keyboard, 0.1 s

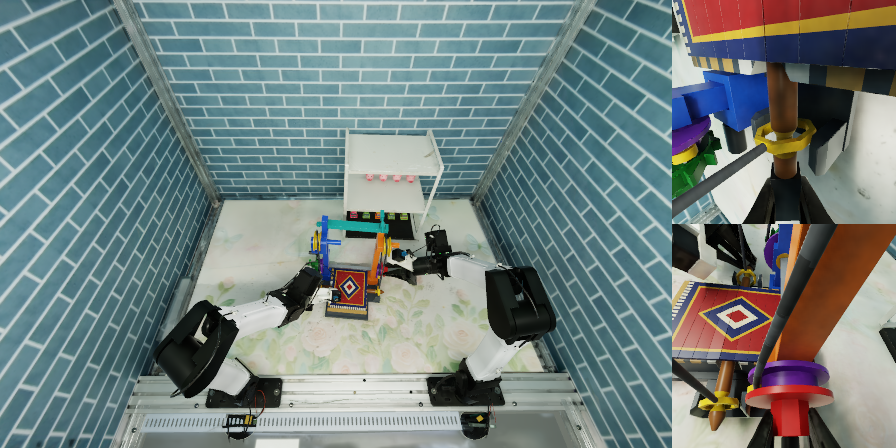R 173 807 461, -85 50 15, 9 -15 98, 24. L -89 851 422, 8 75 66, -7 66 -74, 18. Camera 892, 0 78 63, 100 0 0

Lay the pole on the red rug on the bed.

R> x24 L> x18
